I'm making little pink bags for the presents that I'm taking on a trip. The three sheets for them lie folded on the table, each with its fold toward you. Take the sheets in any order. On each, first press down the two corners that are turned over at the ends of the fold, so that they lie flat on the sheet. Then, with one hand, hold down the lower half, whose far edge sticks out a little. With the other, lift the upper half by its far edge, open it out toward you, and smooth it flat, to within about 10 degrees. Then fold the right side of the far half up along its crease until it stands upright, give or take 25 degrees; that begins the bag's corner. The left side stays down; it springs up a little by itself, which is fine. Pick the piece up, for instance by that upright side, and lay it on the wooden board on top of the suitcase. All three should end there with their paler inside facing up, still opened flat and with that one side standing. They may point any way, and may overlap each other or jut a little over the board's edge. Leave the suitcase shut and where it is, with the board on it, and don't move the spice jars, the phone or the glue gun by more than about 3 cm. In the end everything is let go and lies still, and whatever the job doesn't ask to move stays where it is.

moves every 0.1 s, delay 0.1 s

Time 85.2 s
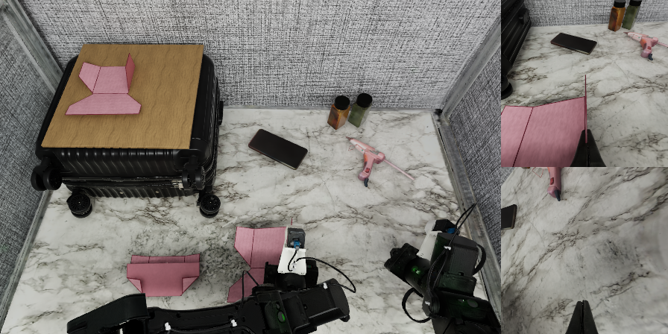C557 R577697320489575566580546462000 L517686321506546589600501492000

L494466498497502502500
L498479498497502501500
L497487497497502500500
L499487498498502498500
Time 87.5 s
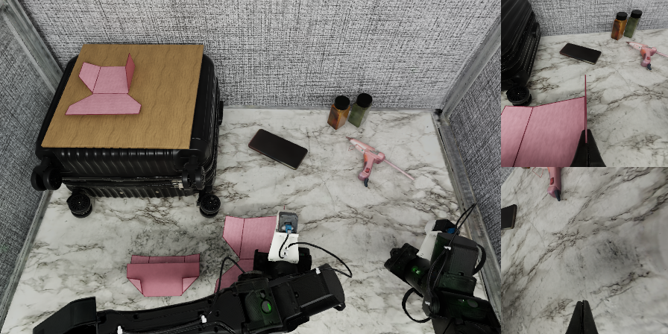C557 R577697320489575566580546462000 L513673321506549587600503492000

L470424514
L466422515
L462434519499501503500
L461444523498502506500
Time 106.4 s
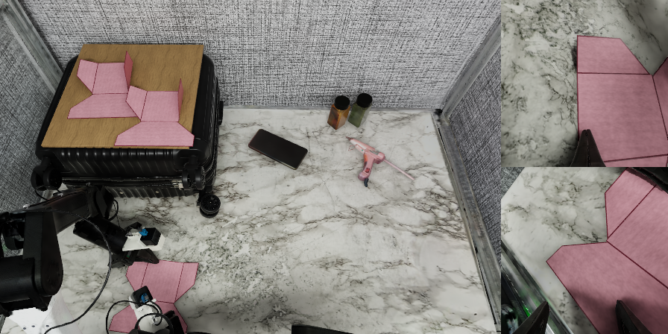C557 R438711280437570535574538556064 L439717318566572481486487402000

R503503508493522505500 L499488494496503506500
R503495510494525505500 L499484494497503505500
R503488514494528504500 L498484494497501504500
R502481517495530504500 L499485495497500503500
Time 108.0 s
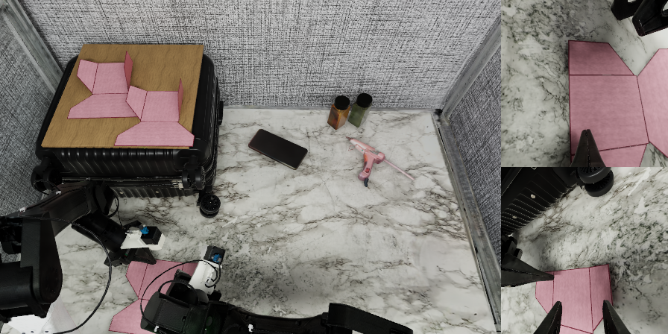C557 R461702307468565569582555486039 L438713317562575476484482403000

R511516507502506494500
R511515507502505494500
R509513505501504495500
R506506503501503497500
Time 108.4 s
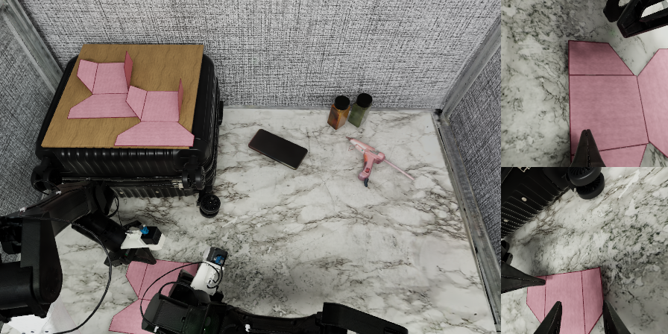C557 R463705308473565571583553483039 L438713317562575476484482403000

R502501502
hold
R499499501
R497498500
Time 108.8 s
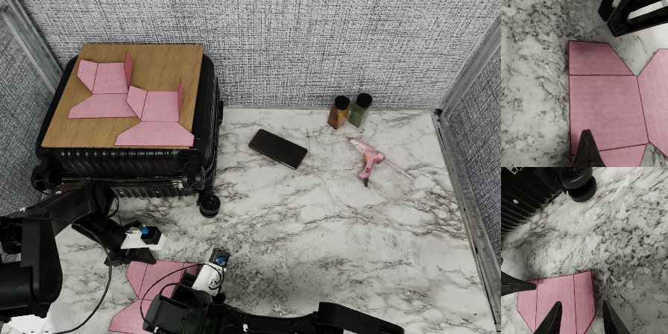C557 R465706308476565572584551482039 L438713317562575476484482403000

R497498500
R497498500
R498498500
hold
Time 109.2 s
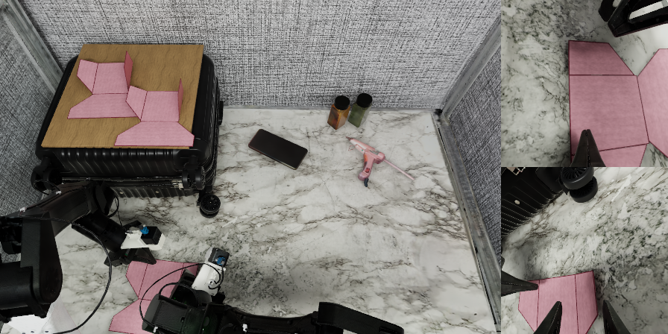C557 R464706308476565572584551482039 L438713317561575476484482403000

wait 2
R503511498500505500495 L500507501
R506521496501511500495 L499514502
R504525497501511500500 L499519501
R501522497501507500500 L498522498
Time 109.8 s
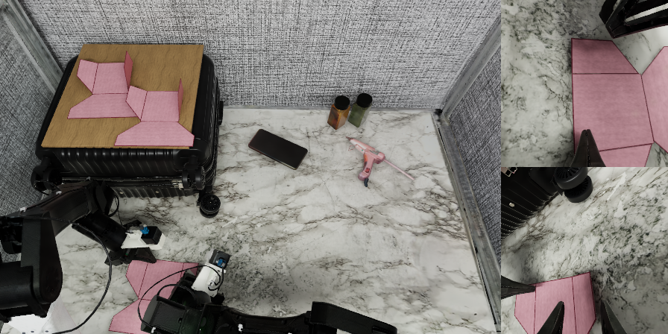C557 R465709309480565573583551478034 L438714318561576478484484403000

R495510499501504501500 L498518497
R490501502501502501500 L498513497
R486496502 L498510498
R489497502 L498510498
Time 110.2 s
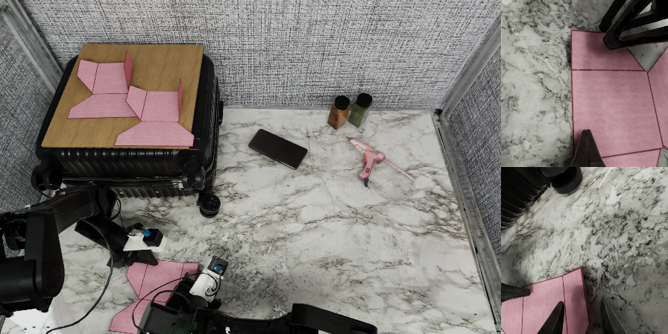C557 R462713308482565574581552474034 L438717317562575477485483403000

R492497502 L498510498
R491494502 L498510498
R486490504 L498510498
R483486506 L498510498
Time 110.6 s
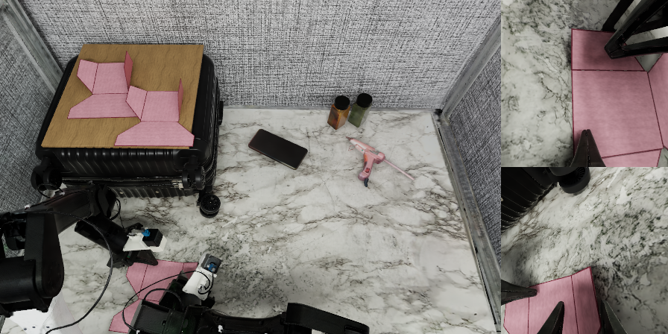C557 R460712309484565574582550474034 L438717317562575477485483403000

R482489506 L498510498
R483494506 L497510498499502502500
R487499504 L497510498500502503500
R490501503 L497510498499502503500
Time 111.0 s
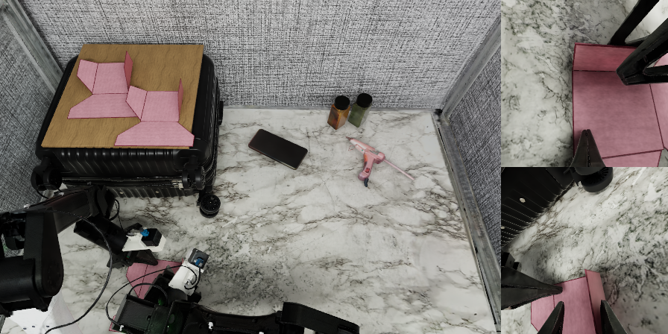C557 R452708311482564575581553474034 L438717317564574478486483402000

R498495502 L498498499499502503500
R502488501 L500486501499502503500
R517476501500500499510 L498472499500495501500
R530464502500500499510 L495458497501487500500
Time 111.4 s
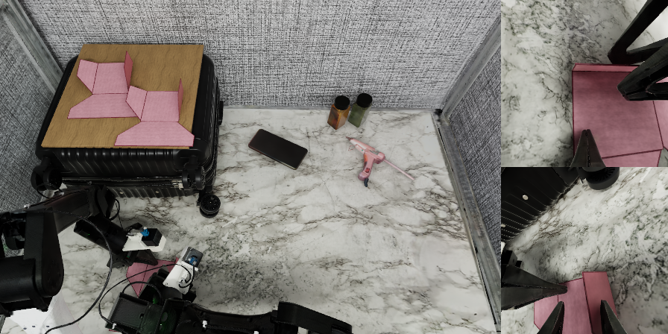C557 R451707311483564575582552474036 L439716317563574478485483403000

R547457504499497498515 L497455495503477499500
R557455508498494497509 L500459495504470497500
R560464514497492496514 L507470496504467495500
R557475518496490495510 L510477502505466495500
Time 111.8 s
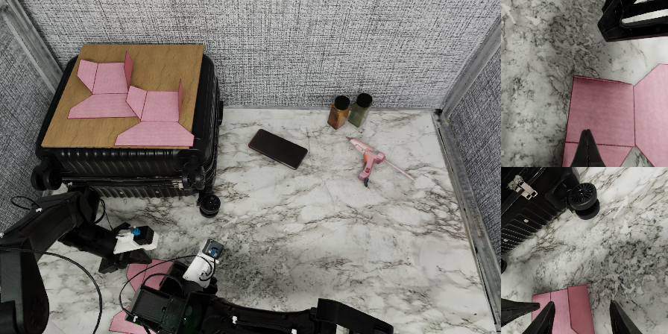C557 R466697313485565574584548474054 L438706315565575494504489401000

R553483521496488494514 L511480506507465495500
R551487522496486494509 L511481509509464495500
R541488519496485495514 L512482511510464494514
R532489516496484496510 L513483512510464494509
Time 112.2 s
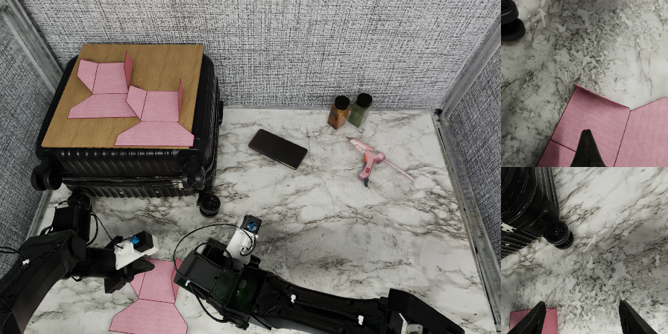C557 R486692321487570570589540477072 L442703311565574519535494407001

R514492507497486498506 L513484513510463494512
R503496500498489499500 L510485514510462495505
R496497495499492501500 L506486515510460495512
R496497495499494502500 L503486516511458495508
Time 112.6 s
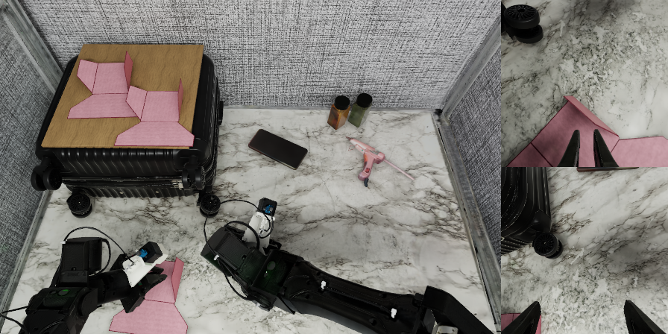C557 R493691326485572567592535483080 L449702307558569542560498420017

R497497496499496503500 L500487516511456495512
R497496496499496503500 L498486516512454495508
R497495497500497503500 L495485517513451494512
R498495498501498503500 L492485516514449493508
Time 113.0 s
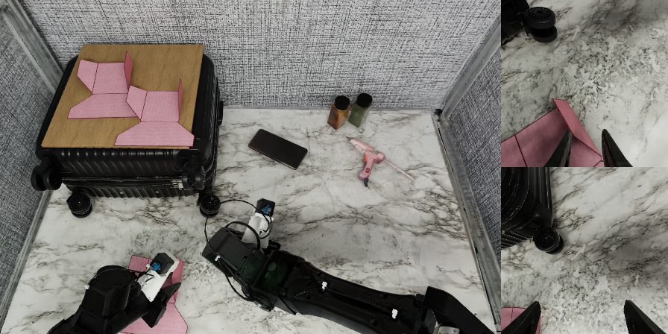C557 R493691325482573566593535486080 L455704304545566560578503438032

R498496499 L488483516516447492512
R499499500 L485481516519446491509
L484479515521446489509
L486472515524448487505
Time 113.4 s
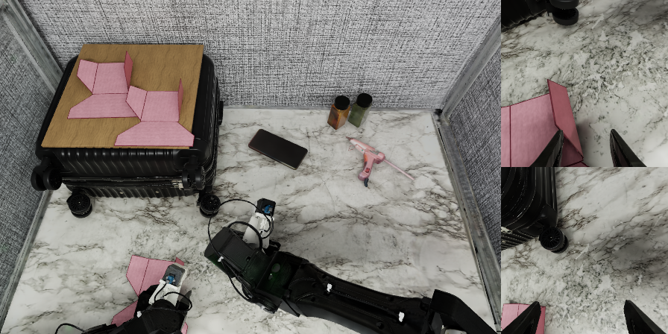C557 R492690324480572566592538487080 L457709301518566573593511466046

L491465517523459484500
L492466516520472484500
L491470514516482487500
L495476511513488491500
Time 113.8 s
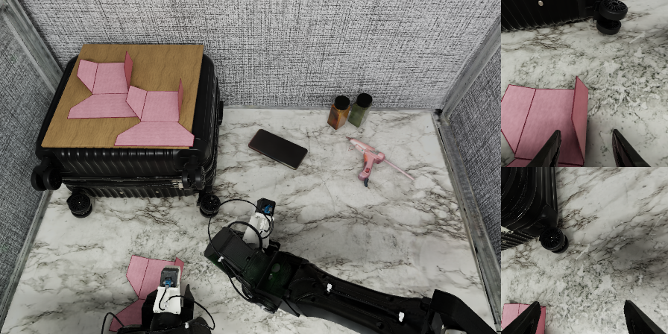C557 R492690324479572566592538487080 L455707303496557582600509499050

L497479509510492494500
L499480508509494495500
L500483507508495497500
L500487505506497498500
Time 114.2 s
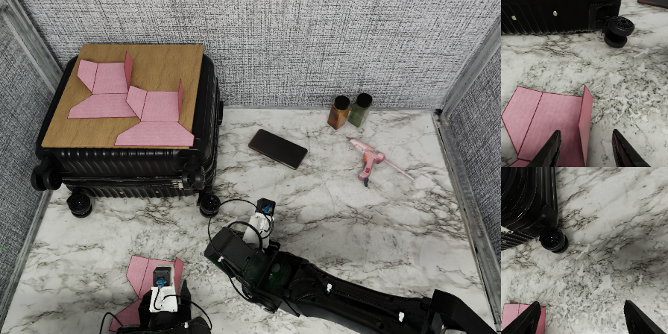C557 R492690324479572566592538487080 L454704304493552585600504505050

L499493503503498500500
L499498501
hold
hold
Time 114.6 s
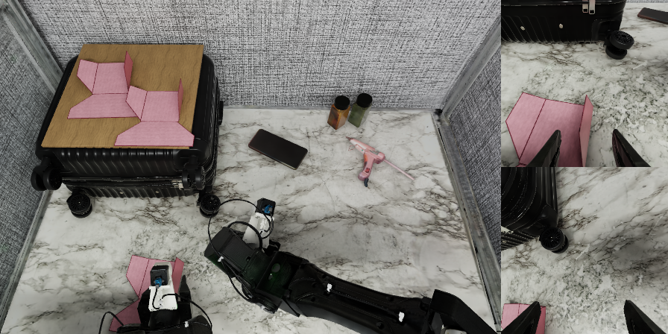C557 R492690324479572566592538487080 L454701305492548587600503508050

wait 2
L498509501500502494500
L497518502500504489500
L498531504500504490490
L506539505499505493490
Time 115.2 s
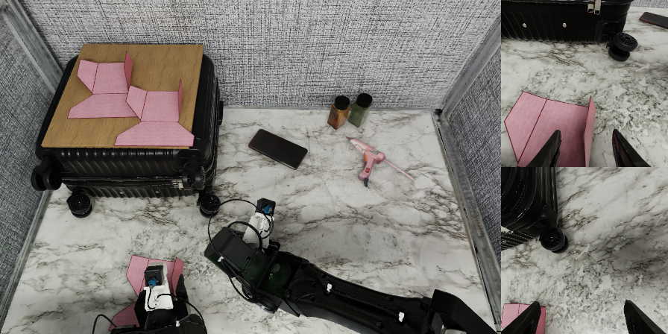C557 R492690324479572566592538487080 L451704306493547588600497509048

L514531505499505494484
L515522504500505493490
L515506504502504490487
L512502502501503492491
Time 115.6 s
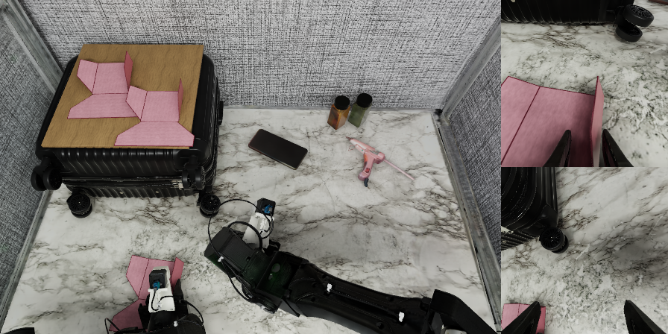C557 R492690324479572566592538487080 L451714307494549587600498508029

L507502500500503495495
L503504498499503497500
L502505498498503498500
L500506497498503500500
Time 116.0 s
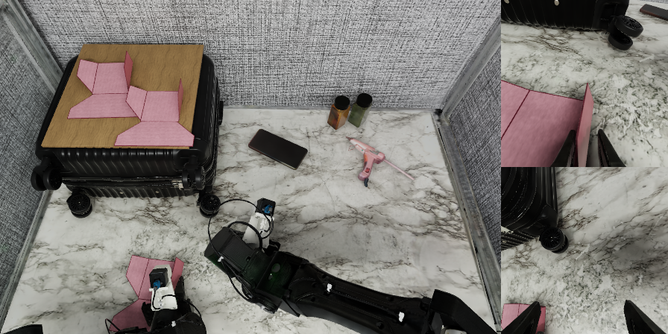C557 R492690324479572566592538487080 L453713308497547588599492507022

L500506497498502500478
L500504498498502500478
L501502499499501500493
L499503498
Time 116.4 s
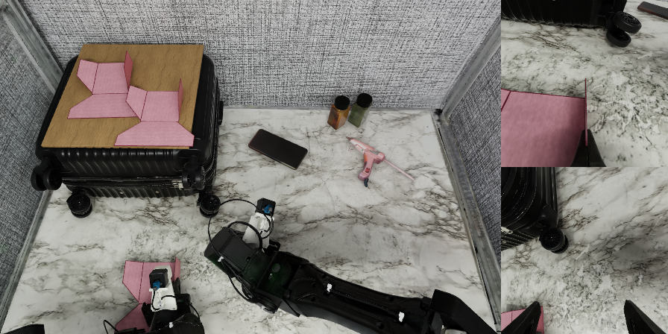C557 R492690324479572566592538487080 L454714308499548588599491506000

L499503498
L499503498
L499501499498501504500
L500499499497501507500
L501493501495501507500
L502487502493500505500
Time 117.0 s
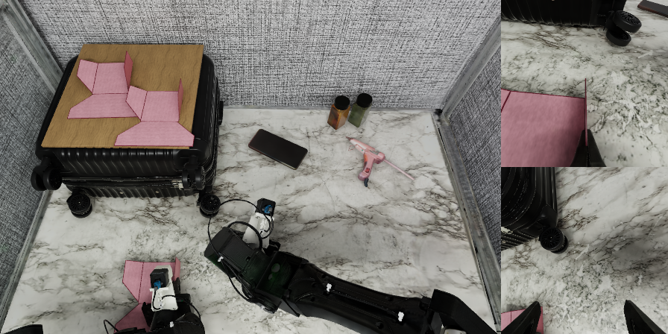C557 R492690324480572566592537487080 L454714307498549587600495505000

L504475505495500503500
L505466507497500502500
L502474505498500503500
L499486502499500504500
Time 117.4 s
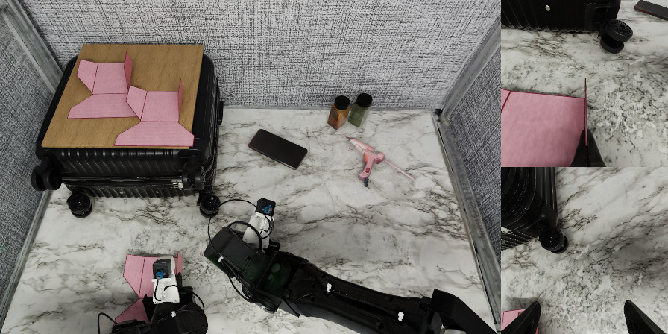C557 R492690324480572566592537487080 L456706309499552585600493505000

L497497500499500505500
L498497501500499503500
L500494502
L501493503
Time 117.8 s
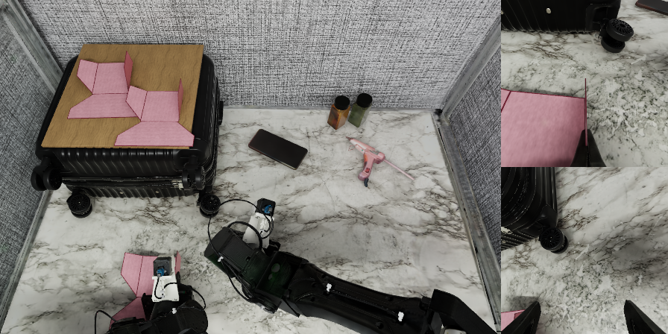C557 R492690324480572566592537487080 L455706309497555584600498505000

L503492504
L503492504
L501494503
L499496502
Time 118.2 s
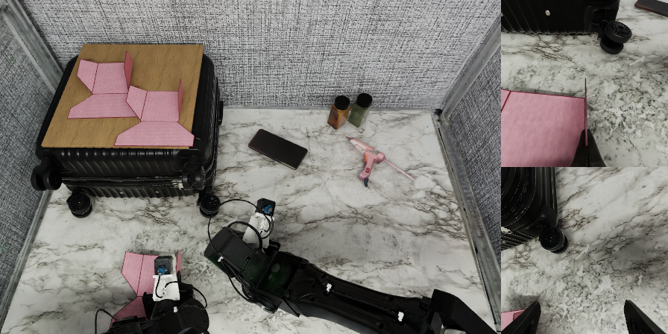C557 R492690324480572566592537487080 L456705309497554584600497505000

L499497501
L499497501
L499498501
hold
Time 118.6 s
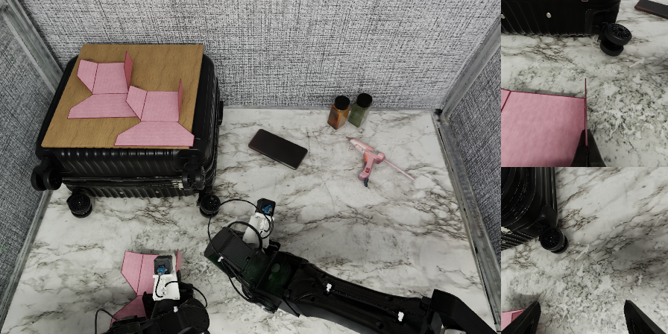C557 R492690324480572566592537487080 L456705309497554584600498505000

hold
hold
hold
L498488504
L496477508500501498500
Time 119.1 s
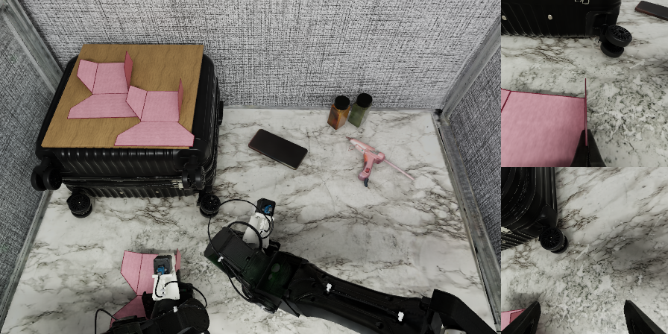C557 R492690324480572566592537487080 L455704310496553585600498506000

L492456515
L491445518498504499500
L489442521495506502500
L489445521493508504500
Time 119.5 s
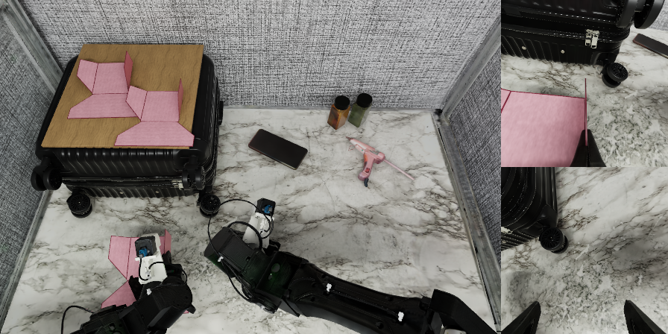C557 R492690324480572566592538487080 L451686317496548588599489511000

L488452522492510505500
L489455523492511504500
L489457528492512503500
L490458532493513502500
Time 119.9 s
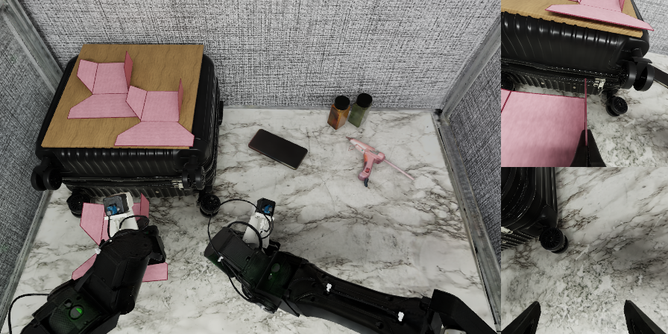C557 R492690324480572566592538487080 L443665327493549587598489514000

L488463539494513501500
L487467543495514499500
L486475551495514498500
L485481556497514497500
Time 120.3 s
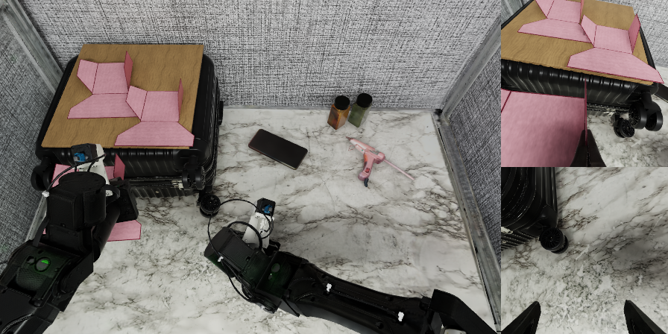C557 R492690324480572566592538487080 L430649343493553585598490514000

L486490560498514497500
L485495563499514496500
L486496567501513496500
L486494570503512496500
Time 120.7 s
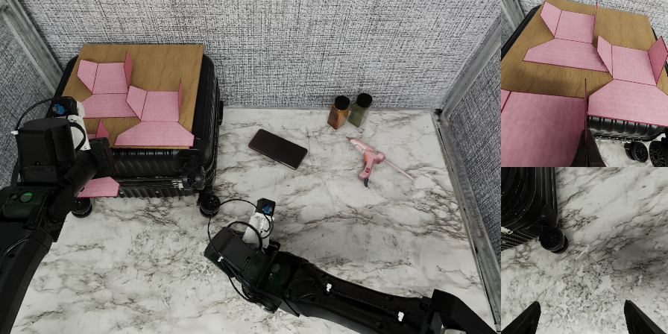C557 R492690324480572566592538487080 L420648360496557582599489513000

L487491571504512496500
L487488573505511496500
L490487566505510496500
L494491557503509495500
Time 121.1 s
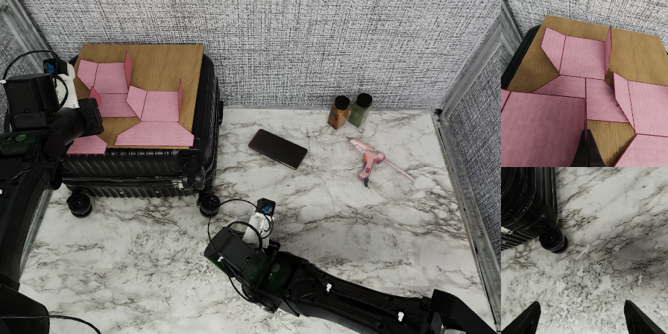C557 R492690324480572566592537487080 L411646383500556583599487509000

L505510538501509496500
L513527524500508497500
L516537511500507497500
L516536510503507498500
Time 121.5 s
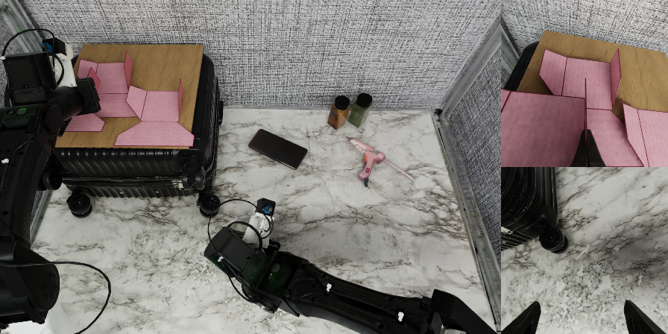C557 R492690324480572566592537487080 L408648394502556583599485508000

L514524509505506498500
L514508509508506498500
L514505505505506498526
L514504502503506497526
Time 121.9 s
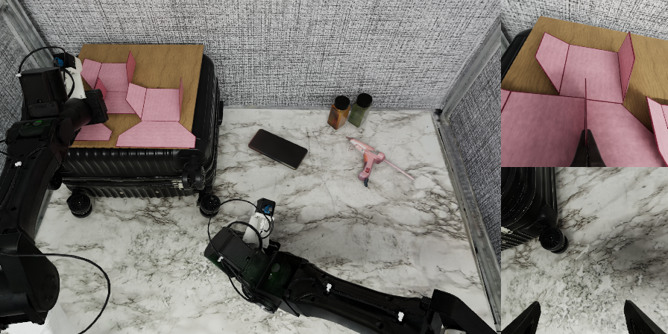C557 R492690324480572566592537487080 L408656396502554584599485507004

L514502501502506497517
L514498503503506498500
L514497503503506498500
L514497503503506498500
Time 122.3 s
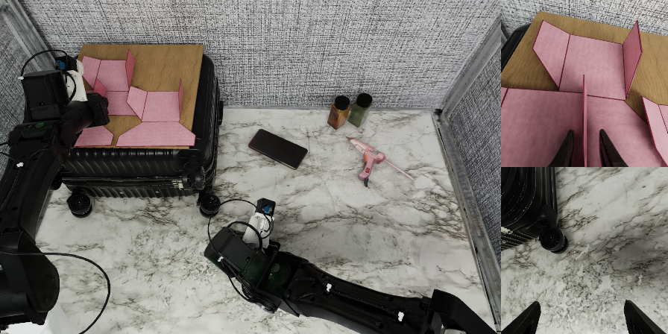C557 R492690324480572566592537487080 L408657396503555584599485507025

L512486494503505498505
L507476484502504498505
L503461469502502499521
L502450457501501500518
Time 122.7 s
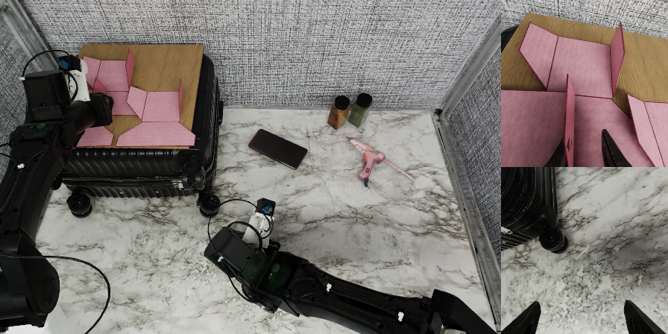C557 R492690324480572566592537487080 L412655394507553584599483502034

L500453444500501500527
L498464438498500500519
L496481435496500500528
L496493437494500500519
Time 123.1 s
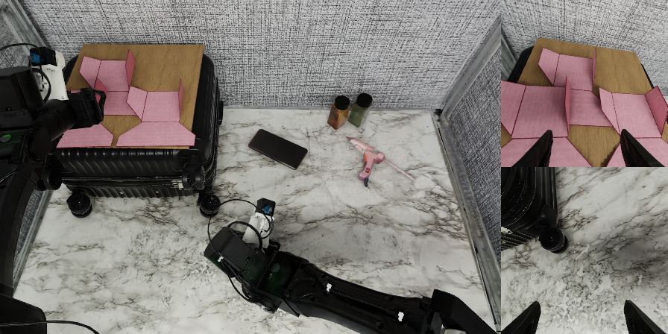C557 R492690324480572566592537487080 L413636378508548587599483500070

L497504458494500500510
L498508478494500500500
L499512494494501499500
L498514498494501499500
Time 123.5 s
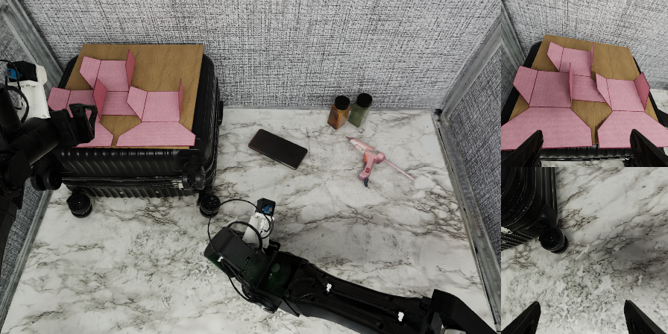C557 R492690324480572566592537487080 L412632365508548587599483501083

L498513499495500500500
L497511500496500500500
L497510501496500500500
L497508501
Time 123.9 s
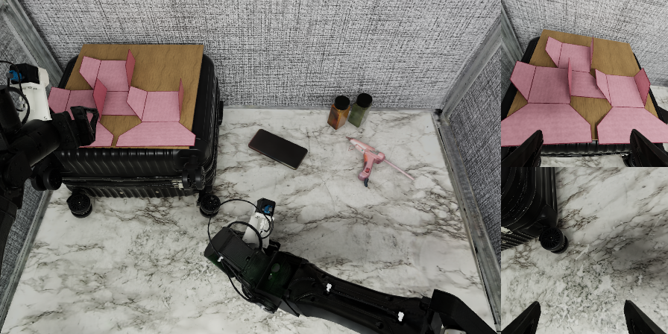C557 R492690324480572566592537487080 L412634365509550586599483500083

L498505501
hold
L500495500
L500495500
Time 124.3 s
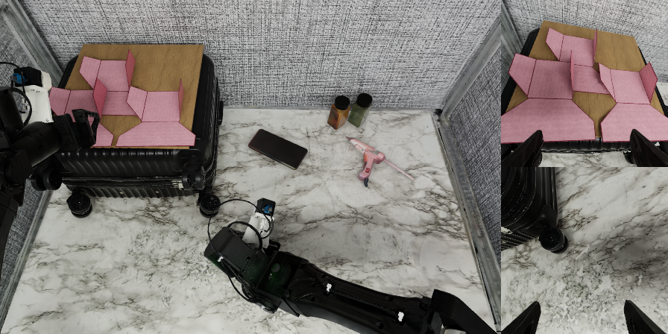C557 R492690324480572566592537487080 L412637365509554584598483501084

L500495500
L500495500
L500495500
L500495500
L500496500
L500497500
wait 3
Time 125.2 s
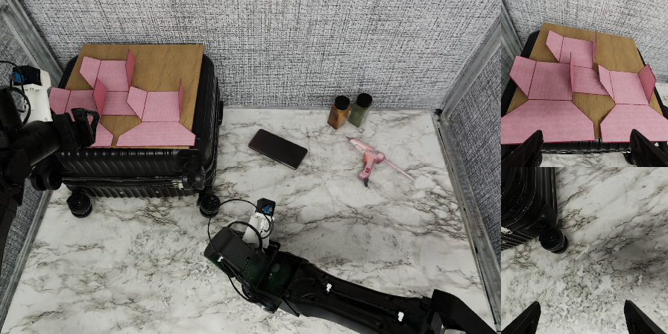C557 R492690324480572566592537487080 L412636365509553584598483501084

hold
hold
hold
hold
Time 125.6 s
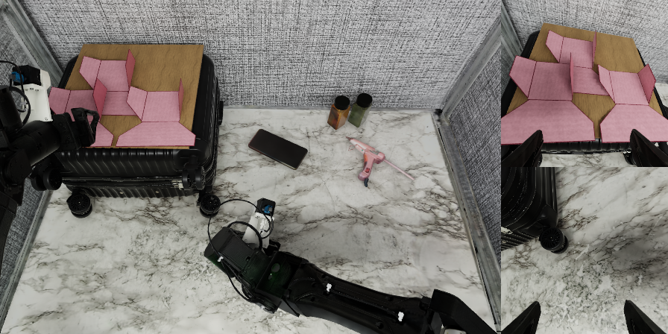C557 R492690324480572566592537487080 L412636365509553584598483501084

hold
hold
hold
hold
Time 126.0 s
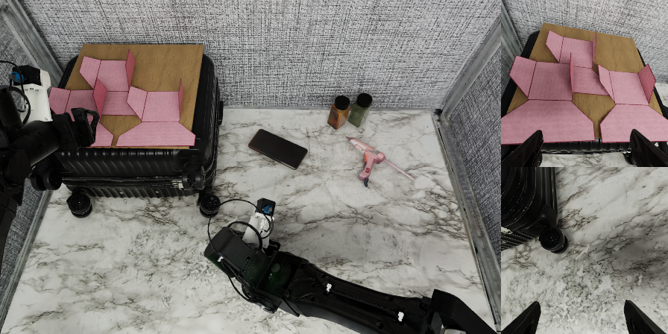C557 R492690324480572566592537487080 L412636365509553584598483501084

hold
hold
hold
hold
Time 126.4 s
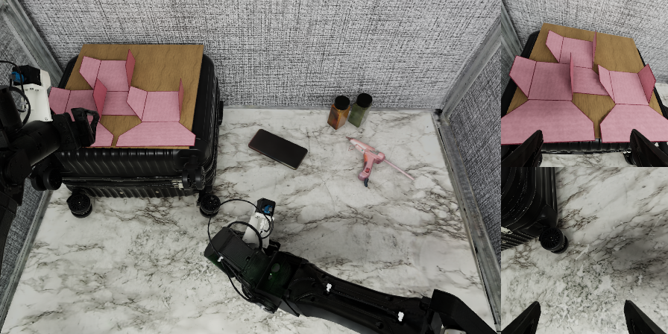C557 R492690324480572566592537487080 L412636365509553584598483501084

done
